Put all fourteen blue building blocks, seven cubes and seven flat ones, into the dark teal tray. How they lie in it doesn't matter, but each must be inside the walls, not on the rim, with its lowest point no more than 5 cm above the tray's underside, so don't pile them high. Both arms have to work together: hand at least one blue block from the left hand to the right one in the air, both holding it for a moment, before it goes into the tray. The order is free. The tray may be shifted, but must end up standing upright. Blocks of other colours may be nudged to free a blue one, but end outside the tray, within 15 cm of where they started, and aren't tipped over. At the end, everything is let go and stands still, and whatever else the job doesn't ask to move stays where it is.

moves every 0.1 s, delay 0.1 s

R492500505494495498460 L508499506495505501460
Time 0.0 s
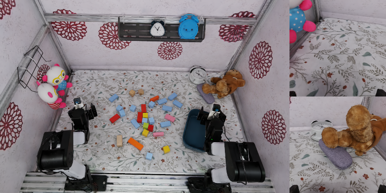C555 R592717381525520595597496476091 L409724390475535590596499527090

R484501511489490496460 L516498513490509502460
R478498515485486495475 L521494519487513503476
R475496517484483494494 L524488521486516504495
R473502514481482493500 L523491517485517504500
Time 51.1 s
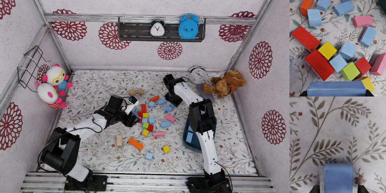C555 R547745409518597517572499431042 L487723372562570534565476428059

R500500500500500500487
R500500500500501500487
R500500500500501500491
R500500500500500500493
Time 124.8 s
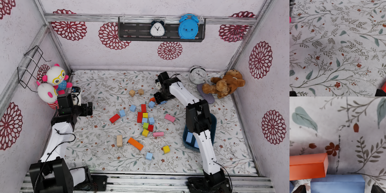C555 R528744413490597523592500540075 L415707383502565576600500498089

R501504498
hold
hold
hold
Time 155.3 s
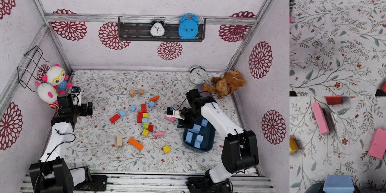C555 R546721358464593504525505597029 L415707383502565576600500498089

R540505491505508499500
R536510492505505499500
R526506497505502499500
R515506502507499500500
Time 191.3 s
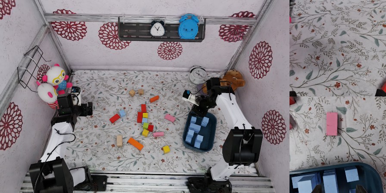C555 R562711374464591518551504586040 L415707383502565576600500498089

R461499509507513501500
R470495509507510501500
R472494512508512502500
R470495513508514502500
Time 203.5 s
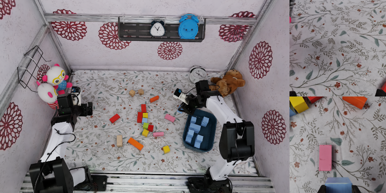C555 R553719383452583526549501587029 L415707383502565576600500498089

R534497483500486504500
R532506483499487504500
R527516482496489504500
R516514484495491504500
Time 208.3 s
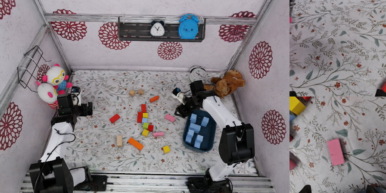C555 R546718379463590524572512568063 L415707383502565576600500498089

R467502525499533494500
R467502524499533494500
R466501523500533494500
R466501520500533493500
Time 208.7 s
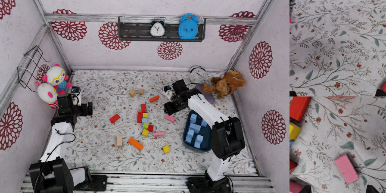C555 R533721383475593526588510547063 L415707383502565576600500498089

R465502517499532493500
R465503516498532493500
R480501512500525494500
R482501510500524494500
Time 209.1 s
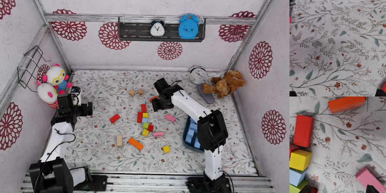C555 R518725389487596526598507521063 L415707383502565576600500498089

R482501508500523494500
R478499511501521494500
R478502507501518494500
R484502503500515494500
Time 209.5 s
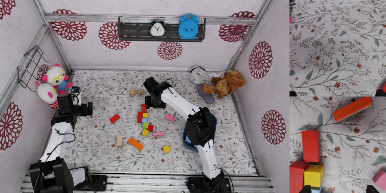C555 R511726391494597525600505505063 L415707383502565576600500498089

R489500504501513494500
R492499504502511495500
R494498504502509495500
R494498503502508495500
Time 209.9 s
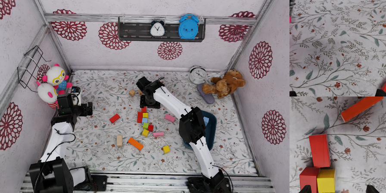C555 R506728392498597522600503494063 L415707383502565576600500498089

R494498504503507495500
R494499503503506495500
R494499502503506495500
R496499503503505495500
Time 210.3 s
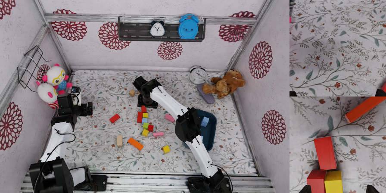C555 R503728393499598522599503489063 L415707383502565576600500498089

R499498502503504495500
R502498501503503495500
R502497502504502495500
R501496503505502496500
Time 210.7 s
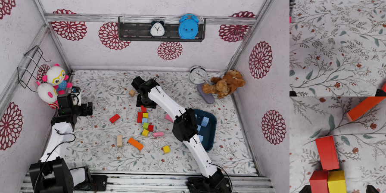C555 R502729393501598520599502486063 L415707383502565576600500498089

R500496504505501496500
R500497504504501497500
R500498503503501498500
R501500502
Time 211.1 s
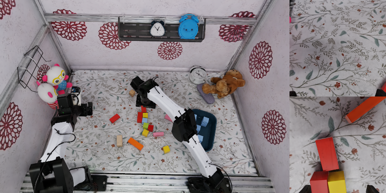C555 R502728393503597523599500485063 L415707383502565576600500498089

R502501501
hold
hold
hold
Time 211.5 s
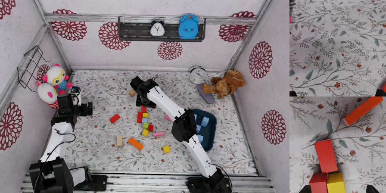C555 R502727394505597524599499485063 L415707383502565576600500498089

R499507498
R499513497
R499517497
R496512500
R494505504504499504500
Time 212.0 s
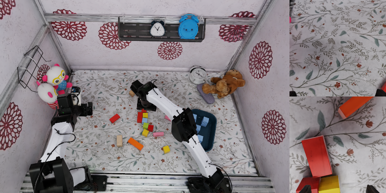C555 R504735392509598520599494485063 L415707383502565576600500498089

R494504505504499504500
R494502505505499504500
R493499506505499505500
R494497506505499505500
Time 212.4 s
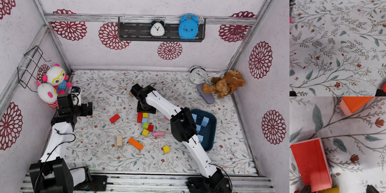C555 R504742392509598520599494485063 L415707383502565576600500498089

R495497505504499504500
R496497504503499503500
R497497502502499502500
R498497500
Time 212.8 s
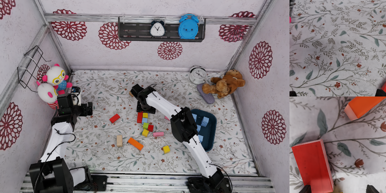C555 R503742393507597523599497485063 L415707383502565576600500498089

R499497499
R498496495
R498496491
R497496486
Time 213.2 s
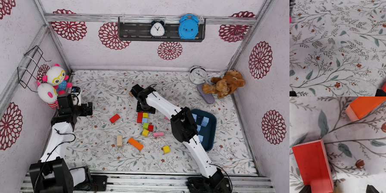C555 R503743393507597523599497484063 L415707383502565576600500498089

R496496483
R495496479
R496497477
R496496477
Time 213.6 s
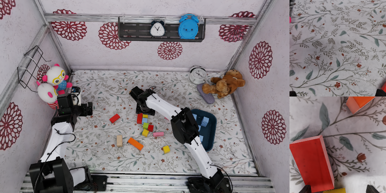C555 R502743390507596526599497484063 L415707383502565576600500498089

R498495478
R498494480
R498491482
R495483490502500505500
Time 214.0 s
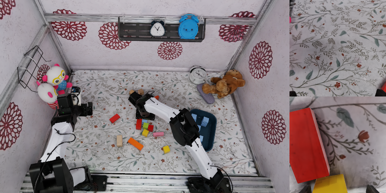C555 R502746383509597522599494485063 L415707383502565576600500498089

R495483490502500505500
R494483491502500505500
R494483490502500505500
R494483490502500505500
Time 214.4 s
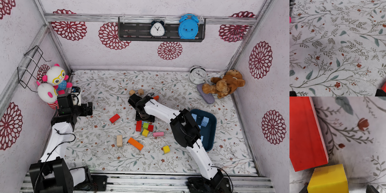C555 R501746380509597523599495485063 L415707383502565576600500498089

R494483489502500505500
R494483490502500504500
R494483492502500504500
R495483495502500504500
